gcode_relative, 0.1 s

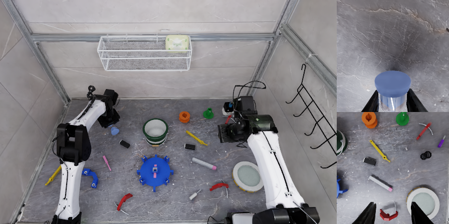R 306 -294 242, 45 4 -89, 9 -100 0, 50. L 522 259 39, 22 16 -96, 59 -81 0, 36. Camera -120 -51 885, 65 -1 -76, -2 -100 0

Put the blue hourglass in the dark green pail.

T1 G91 G1 X0.0 Y0.0 Z0.0 A0.0 B0.0 C0.0 S49.8
T2 G91 G1 X-2.1 Y-9.5 Z14.7 A0.2 B-0.8 C-1.3 S31.9
